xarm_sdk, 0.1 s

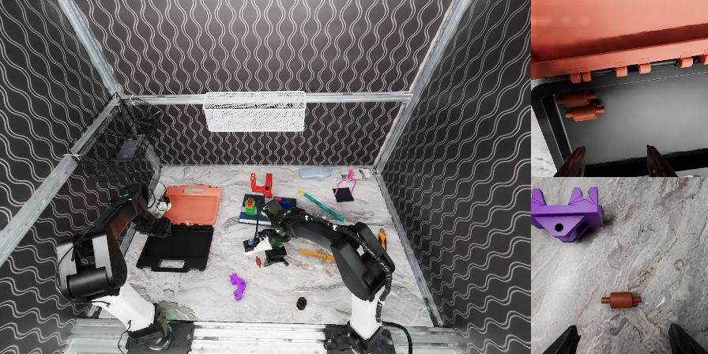R 249 -7 60, -16 48 -86, 94 34 1, 74. L 325 388 77, 14 -5 -99, -15 -99 3, 52. Camera -82 -44 870, 66 4 -75, 3 -100 -3
right.set_servo_cartesian([248.8, -7.2, 60.1, 179.1, -30.2, 110.3])
right.set_gripper_position(663)
left.set_servo_cartesian([324.7, 387.8, 76.9, 178.5, -8.6, -8.4])
left.set_gripper_position(471)

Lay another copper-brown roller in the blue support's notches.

right.set_servo_cartesian([247.9, -7.1, 56.9, 179.4, -29.5, 110.6])
left.set_servo_cartesian([333.1, 411.9, 78.4, 180.0, -8.0, -4.1])
left.set_gripper_position(466)
